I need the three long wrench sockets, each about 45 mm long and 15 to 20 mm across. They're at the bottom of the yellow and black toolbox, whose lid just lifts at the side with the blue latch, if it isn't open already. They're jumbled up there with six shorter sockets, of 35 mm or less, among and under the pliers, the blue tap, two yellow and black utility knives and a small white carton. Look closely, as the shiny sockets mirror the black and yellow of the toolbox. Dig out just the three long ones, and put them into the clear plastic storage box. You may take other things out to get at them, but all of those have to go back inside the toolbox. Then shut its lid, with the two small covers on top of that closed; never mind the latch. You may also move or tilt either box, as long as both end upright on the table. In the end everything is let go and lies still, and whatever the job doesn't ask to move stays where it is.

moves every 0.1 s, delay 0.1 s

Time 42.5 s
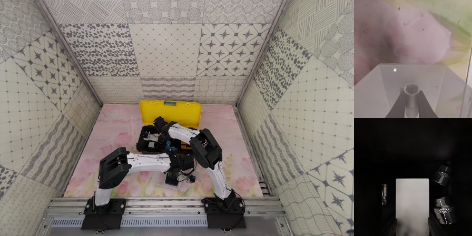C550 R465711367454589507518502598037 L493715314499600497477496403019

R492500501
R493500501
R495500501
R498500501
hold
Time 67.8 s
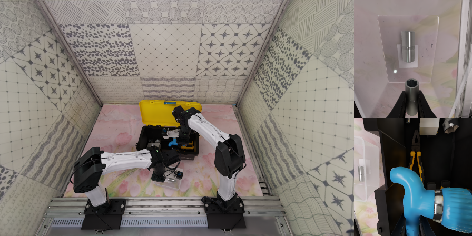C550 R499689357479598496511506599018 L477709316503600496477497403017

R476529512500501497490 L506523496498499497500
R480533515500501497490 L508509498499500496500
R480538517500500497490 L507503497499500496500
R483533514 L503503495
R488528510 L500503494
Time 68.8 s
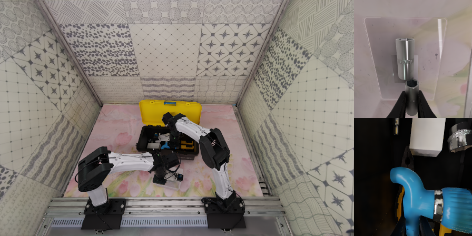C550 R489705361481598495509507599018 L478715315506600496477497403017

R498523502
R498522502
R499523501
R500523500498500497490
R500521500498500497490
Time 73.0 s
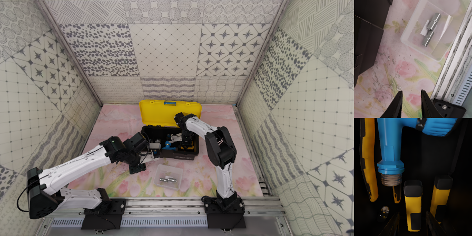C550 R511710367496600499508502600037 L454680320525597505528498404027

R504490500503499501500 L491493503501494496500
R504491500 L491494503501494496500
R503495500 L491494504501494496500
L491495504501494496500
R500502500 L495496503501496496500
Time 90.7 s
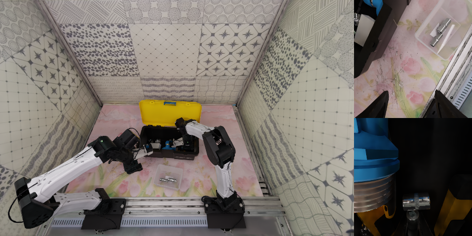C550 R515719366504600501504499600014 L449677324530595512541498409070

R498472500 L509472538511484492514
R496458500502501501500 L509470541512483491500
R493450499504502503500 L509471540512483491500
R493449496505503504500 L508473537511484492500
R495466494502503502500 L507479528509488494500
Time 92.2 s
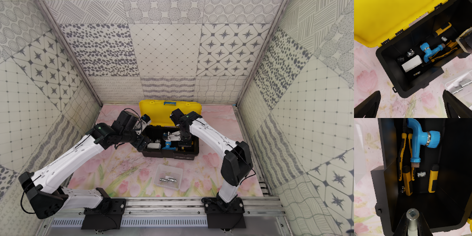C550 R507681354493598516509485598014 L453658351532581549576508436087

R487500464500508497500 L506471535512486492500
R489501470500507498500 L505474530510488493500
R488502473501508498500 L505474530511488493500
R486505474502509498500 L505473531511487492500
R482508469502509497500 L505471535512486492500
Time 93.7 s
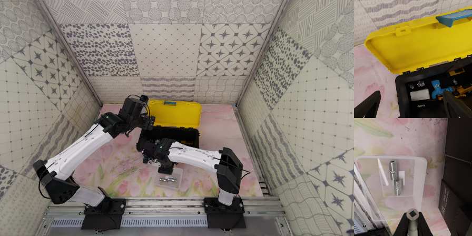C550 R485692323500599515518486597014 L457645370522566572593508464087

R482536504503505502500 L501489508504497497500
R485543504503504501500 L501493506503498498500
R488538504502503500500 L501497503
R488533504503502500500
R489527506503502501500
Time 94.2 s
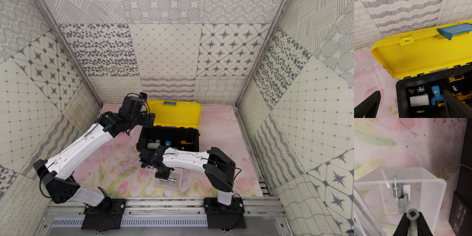C550 R481703322500599515521486597014 L457642373522562575594506467087

R491528505503502501500
R493528505
R494525505
R493521505
R494520504
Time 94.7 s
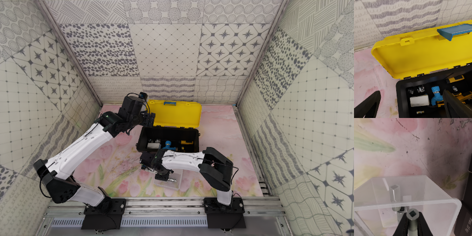C550 R480709322499599515521485597014 L457642373522562575594506467087

R495520504
R497521503
R497520503
R497516503
R497513504
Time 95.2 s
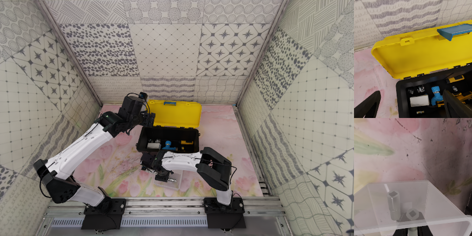C550 R480713323498599516521485597014 L457642373522562575594506467087

R497512503
R498511503
R499511503502501498500
R499511503501501498500
R499510502
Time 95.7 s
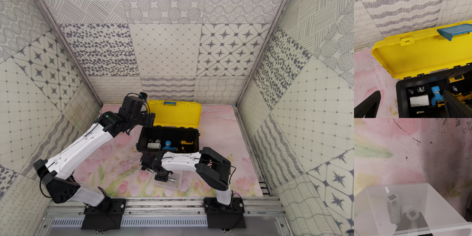C550 R479714323498599516522484596014 L457642373522562575594506467087

R499506501
R499502501
hold
hold
hold
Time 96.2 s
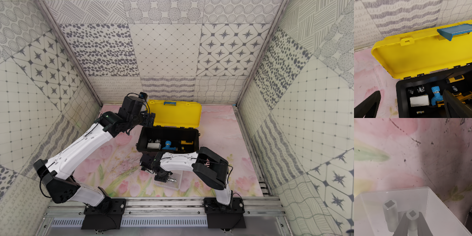C550 R479716323499599517522483596014 L457642373522562575594506467087

hold
R500500500500500499514 L512498503501498499500
R501500500500500499511 L525495506503495498500
R500485499500500499507 L535494509504492497500
R500470497 L538495509505491496500
R499456496 L530494510505490496500
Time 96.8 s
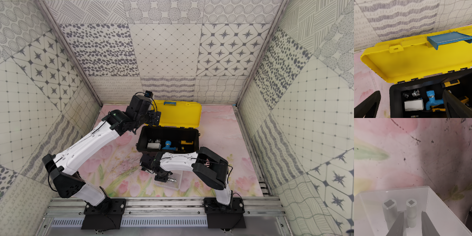C550 R479715323501599517522483596025 L467641374521560577595506470087

R499446497 L523493510505489496500
R502441496 L520491510506489496500
R504454497 L512494506504492498500
R516459495500502501500 L513497505503492498500
R527462494499503500500 L515497507503492498500
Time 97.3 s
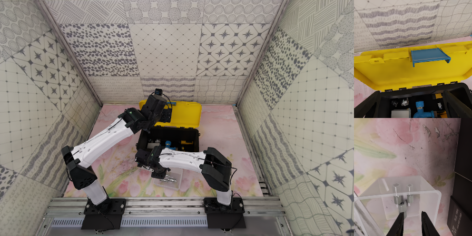C550 R477701323499598517522483596025 L476638377517555582597503477087

R532459494498504501500 L520497507504492498500
R540467494498505502500 L519501509503493499500
R547479495497507502500 L514504511502493500500
R553489494495508502500 L511504514502493500500
R536492495496506502500 L505504509502495500500
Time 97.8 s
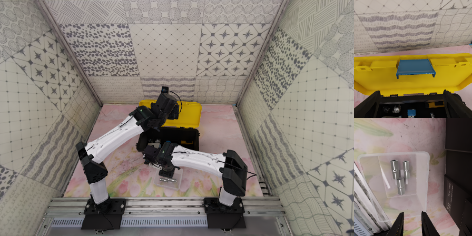C550 R492690321500599517528484595025 L485637382513551585599500485087

R532492495496505504500 L503505509501496501500
R533493494496504505500 L502506510
R543494493495506505500 L503507514
R530492495497504505500 L502508510
R529492494497502505500 L500508511
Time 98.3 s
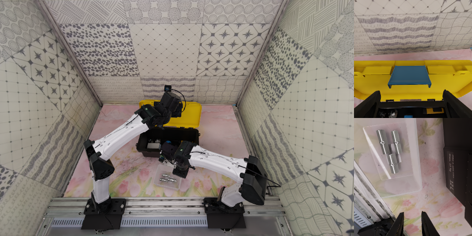C550 R508689320498599515538487592025 L488639385512551585599501486087

R533495493496502504500 L498506514
R544496493495504504500 L498506517
R532494493496502504500 L499506514
R531494491496501504500 L502507514
R533496490495501504500 L503507515
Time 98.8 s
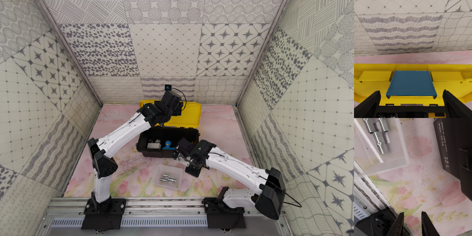C550 R520687320496599514544489589025 L487640388509551586599501488087

R539497490494502504500 L503506517
R531495491496501503500 L502506514
R524496490496498503500 L503505510
R520498490496497503500 L503502506
R520499490496499503500 L503501505
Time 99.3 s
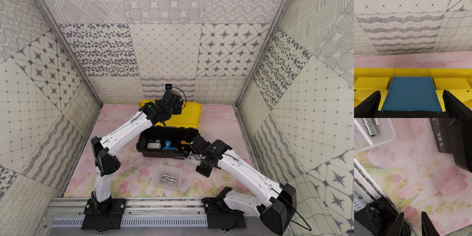C550 R532687319495599511550493586025 L487642392509551585599501489087

R517498490496498504500 L502501504
R513498490496497504500 L502502504
R510498491497497504500 L502503504
R508498492497497503500 L501503503
R507498492498498503500 L501503502
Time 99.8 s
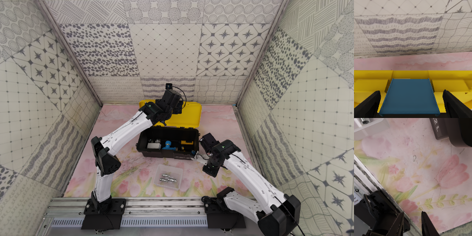C550 R540686319495599509552495585025 L488641393510550586599501488087

R507498492498498504500
R507498492498499504500
R504498492498498504500
R500499493498497503500
R498499493498497503500
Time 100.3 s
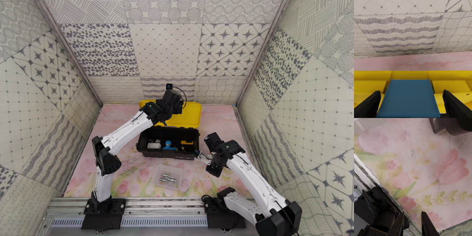C550 R543686318494599509553496585025 L488642393510551586599501488087

R498499493498498503500
R498499493498498503500
R498499493498498503500
R498499495499499503500
R499499496
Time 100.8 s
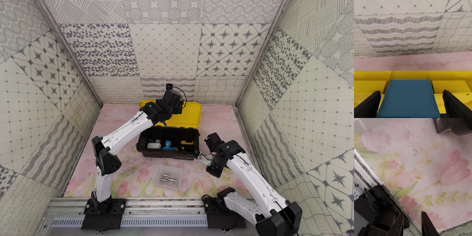C550 R543686317493599507552497586025 L488642393510551586599501488087

R499500498
hold
hold
hold
hold
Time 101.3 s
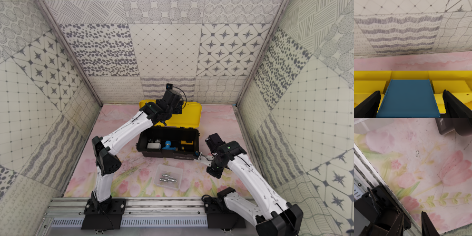C550 R542686316491599507551499586025 L488642393510551586599501488087

L499500499500500500473
L499500499500500500473
L499500499500500500485
L502500499
L502500498
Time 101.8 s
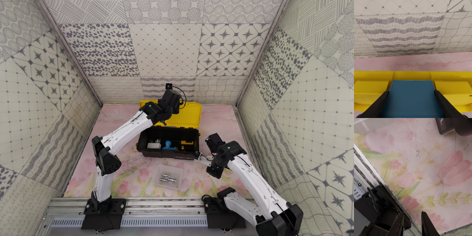C550 R542686316491599507551499586025 L487642393509551586599502488062

L502500499
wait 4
L499498485502500499500
L498496470504500499500
L496494461504500499500
L495489454506500499500
L495488452508499498500
L496490454508499498500
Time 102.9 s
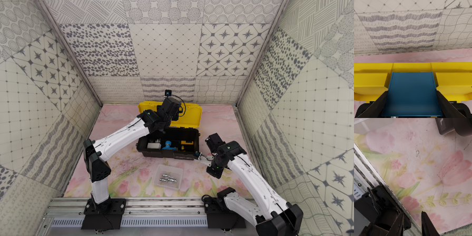C550 R542686316491599507551499586025 L486644381510547588599503488062

L496496455507499498500
L496500457507499498500
L496502459507499498500
L496507459507499498500
L496511460508499498500
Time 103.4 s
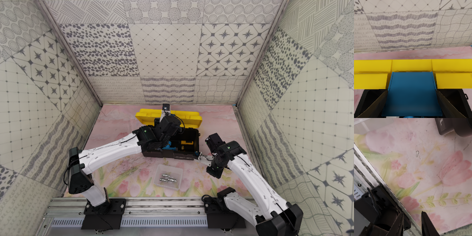C550 R542686317491599507551499586025 L485646365510540591599503488062

L496512463508499498500
L496517465507499497500
L496520467507499498500
L497521469506499498500
L497525473506499498500
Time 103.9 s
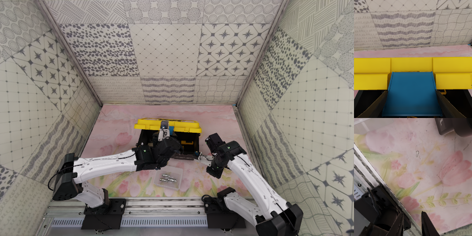C550 R542686317491599507551499586025 L484655351510532594599504488062

L497528476506499498500
L497530478506500498500
L497533481506499498500
L498534485505499498500
L499532488505499497500
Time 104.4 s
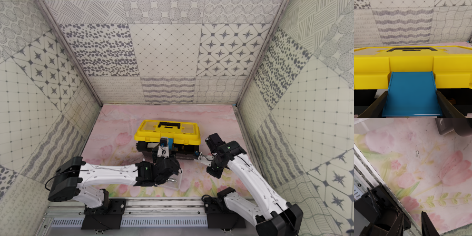C550 R542686317491599507551498586025 L483668340512525596599504487062

L499522493504498498500
L500519496503499498500
L501515498503499498500
L501516498504499498500
L501514498504498498500
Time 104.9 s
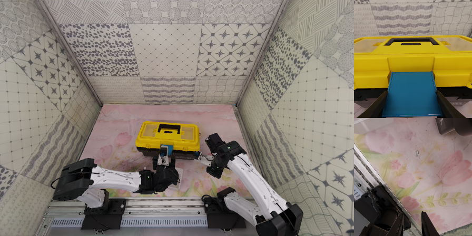C550 R542686317491599507551498586025 L482678337513522597599504486062

L501510499503498498500
L500505500503498498500
L500503500503498498500
L499504500503498498500
L499505500503498498500
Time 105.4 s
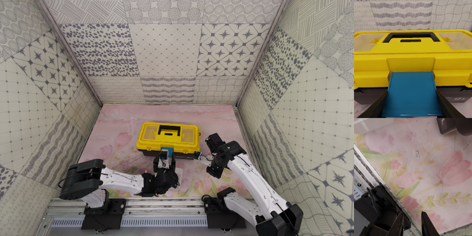C550 R542686317491599507551498586025 L482684336513520597599504486062

L499503500503498498500
L499500500503498498500
hold
hold
hold
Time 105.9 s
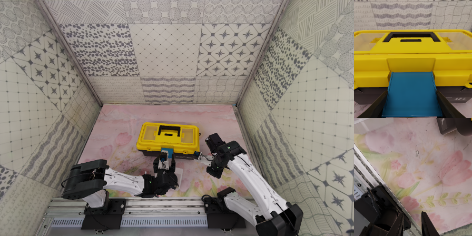C550 R542686317491599507551498586025 L483685336513518598599504487062

hold
hold
hold
hold
hold
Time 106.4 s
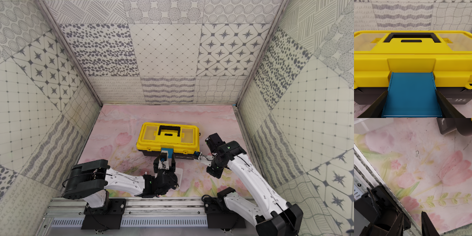C550 R542686317491599507551498586025 L483685336512517598599503487062

hold
L499500500500499500522
L499500500500499500522
L499501500500500501513
hold
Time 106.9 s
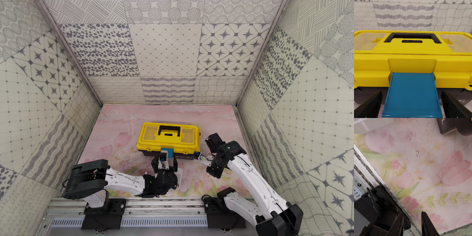C550 R542686317491599507551498586025 L482685336511517598599501488083

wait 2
L498492491
L498484481
L498474473
L497464470
L494472481
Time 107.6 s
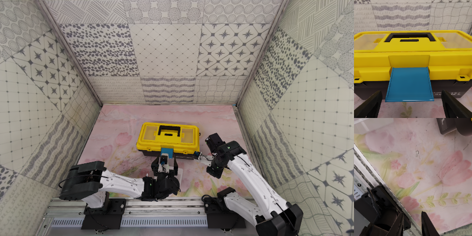C550 R542686317491599507551498586025 L484682330513518598599503486083

L489486491500497501500
L488497498500497503500
L491496500
L496493501
L498492501
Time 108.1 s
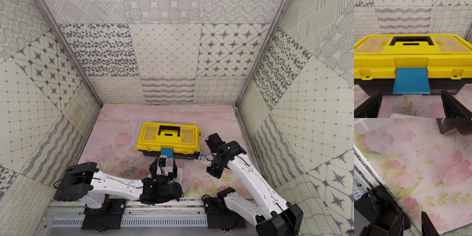C550 R542686317491599507551498586025 L482678326512518598599504487083

L499492500
L499494500
L499495500
L499496500
L500498500
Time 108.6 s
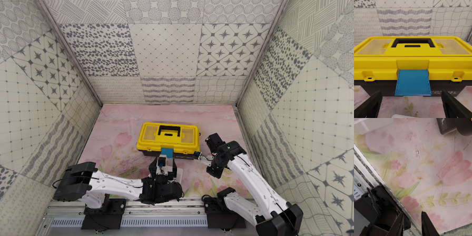C550 R542686317491599507551498586025 L481677326511518598599503488083

hold
hold
hold
hold
hold
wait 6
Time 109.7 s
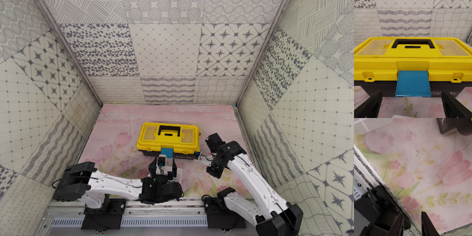C550 R542686317491599507551498586025 L481676326511517598599503488083

hold
hold
hold
hold
hold
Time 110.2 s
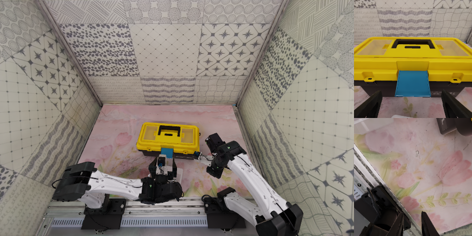C550 R542686317491599507551498586025 L481676326511517598599502488083

done
